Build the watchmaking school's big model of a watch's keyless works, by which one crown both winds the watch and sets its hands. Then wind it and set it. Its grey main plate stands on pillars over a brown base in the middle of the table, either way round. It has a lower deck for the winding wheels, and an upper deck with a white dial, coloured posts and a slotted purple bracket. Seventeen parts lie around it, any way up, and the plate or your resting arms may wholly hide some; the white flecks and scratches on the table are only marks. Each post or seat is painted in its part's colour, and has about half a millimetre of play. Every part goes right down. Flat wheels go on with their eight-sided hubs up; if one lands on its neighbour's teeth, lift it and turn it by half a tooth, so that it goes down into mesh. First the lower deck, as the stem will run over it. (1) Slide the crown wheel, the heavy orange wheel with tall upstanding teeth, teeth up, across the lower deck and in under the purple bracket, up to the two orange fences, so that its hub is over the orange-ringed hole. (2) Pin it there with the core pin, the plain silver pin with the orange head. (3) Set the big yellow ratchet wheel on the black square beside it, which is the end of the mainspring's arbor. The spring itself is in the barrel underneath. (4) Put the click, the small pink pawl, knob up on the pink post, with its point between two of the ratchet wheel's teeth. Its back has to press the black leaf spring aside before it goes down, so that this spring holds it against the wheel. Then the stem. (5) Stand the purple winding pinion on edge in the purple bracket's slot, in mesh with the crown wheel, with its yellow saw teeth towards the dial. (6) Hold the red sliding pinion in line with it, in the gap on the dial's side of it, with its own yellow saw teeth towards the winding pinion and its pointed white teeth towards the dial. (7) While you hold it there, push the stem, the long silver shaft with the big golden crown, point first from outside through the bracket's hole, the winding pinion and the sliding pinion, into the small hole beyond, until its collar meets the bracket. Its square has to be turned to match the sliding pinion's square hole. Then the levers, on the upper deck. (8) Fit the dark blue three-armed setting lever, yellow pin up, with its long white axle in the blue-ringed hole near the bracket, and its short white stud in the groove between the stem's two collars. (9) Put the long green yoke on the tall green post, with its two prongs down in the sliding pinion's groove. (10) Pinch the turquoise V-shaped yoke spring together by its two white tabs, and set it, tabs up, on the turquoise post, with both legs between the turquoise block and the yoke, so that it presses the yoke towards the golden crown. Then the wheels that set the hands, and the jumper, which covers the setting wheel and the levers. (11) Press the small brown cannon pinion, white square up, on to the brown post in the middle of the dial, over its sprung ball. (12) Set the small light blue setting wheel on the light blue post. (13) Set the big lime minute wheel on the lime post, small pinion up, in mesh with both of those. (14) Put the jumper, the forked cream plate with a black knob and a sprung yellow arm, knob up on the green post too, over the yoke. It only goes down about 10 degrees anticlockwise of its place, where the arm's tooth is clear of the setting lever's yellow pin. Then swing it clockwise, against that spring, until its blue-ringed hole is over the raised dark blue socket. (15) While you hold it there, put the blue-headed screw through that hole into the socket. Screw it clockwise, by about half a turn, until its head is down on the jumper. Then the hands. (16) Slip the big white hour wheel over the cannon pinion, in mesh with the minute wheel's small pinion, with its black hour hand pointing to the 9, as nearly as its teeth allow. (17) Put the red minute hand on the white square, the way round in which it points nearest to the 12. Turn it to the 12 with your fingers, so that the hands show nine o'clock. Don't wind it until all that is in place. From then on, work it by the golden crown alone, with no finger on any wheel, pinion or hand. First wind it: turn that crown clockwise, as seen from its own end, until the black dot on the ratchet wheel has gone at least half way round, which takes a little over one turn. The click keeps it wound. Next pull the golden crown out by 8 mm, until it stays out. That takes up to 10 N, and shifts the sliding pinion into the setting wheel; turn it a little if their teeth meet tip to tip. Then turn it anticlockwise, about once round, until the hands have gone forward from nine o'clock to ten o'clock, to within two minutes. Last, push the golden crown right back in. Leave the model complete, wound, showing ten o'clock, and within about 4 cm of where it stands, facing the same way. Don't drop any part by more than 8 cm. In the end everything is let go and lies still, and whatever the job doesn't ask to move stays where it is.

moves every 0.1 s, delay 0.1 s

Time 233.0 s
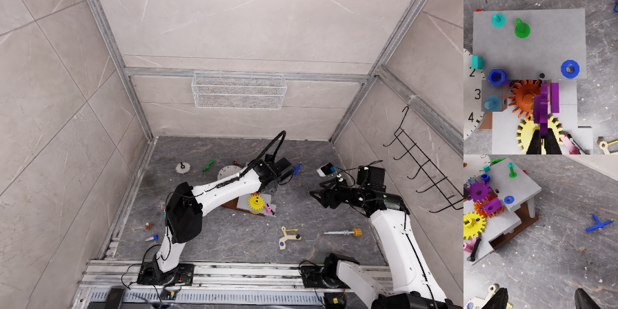C549 R586662351454567558579500561061 L537672359511588547597501476005

L501496501
L501496500
R500502499 L501497500
R500503499 L501497500
R500503500 L501497500
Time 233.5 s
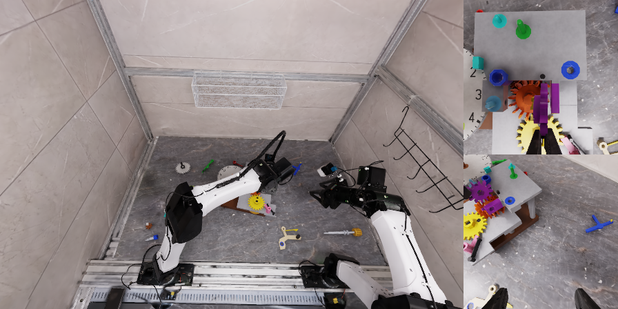C549 R586661351454567559579500561061 L538671359511588547597501477005

R500503500 L501497500
R500503500
R500502500
hold
hold
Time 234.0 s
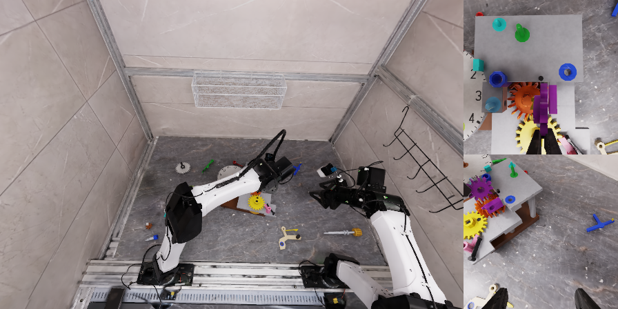C549 R586662351454567558579500561061 L538671360511587548597500476005

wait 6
L498499500499500499496
L497498501498499497496
L497498501498499497496
L498498500498500497496
L498500500
L498501500498500498496
L498503500
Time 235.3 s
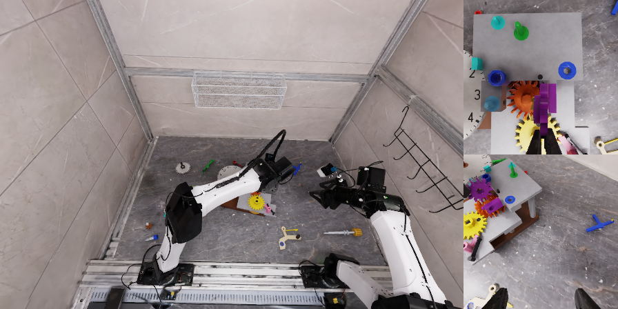C549 R586662351454567559579500561061 L538671359512588547597500476005

L498505500498499499496
L498507500498499500496
L498509500
L498508501
L498508500
L498508500
L498508501
L498508500
L498508501
L499506501
L500502502
L501500502
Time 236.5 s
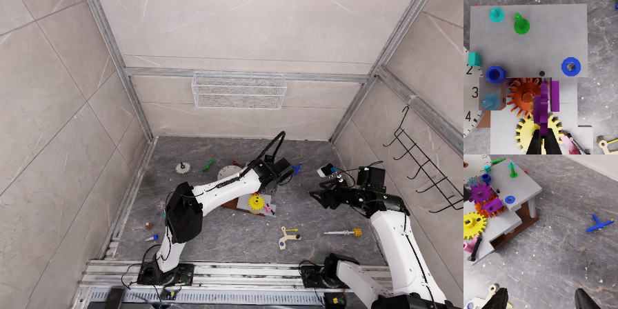C549 R586662351454567559579500561061 L537673359511588545597500477005

hold
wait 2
L500503500499500501496
L500506500
L503509499
L505510497500501501496
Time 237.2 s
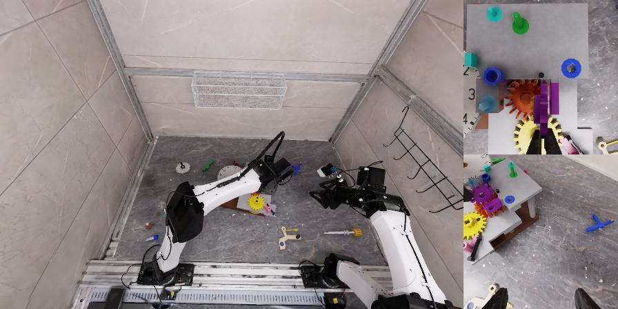C549 R586662351455567559579500561061 L538674359511589545597500477005

L505508497
L504509497
L503508498
L502508498
L500509497
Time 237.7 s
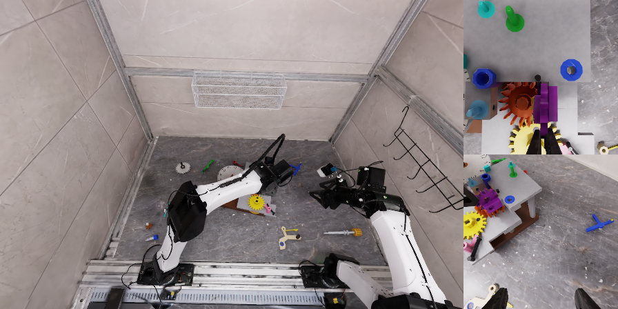C549 R586662351455567559579500561061 L539678360511589545597499477005

L500509497
L500508497
L501505497
L500502498
L501501498
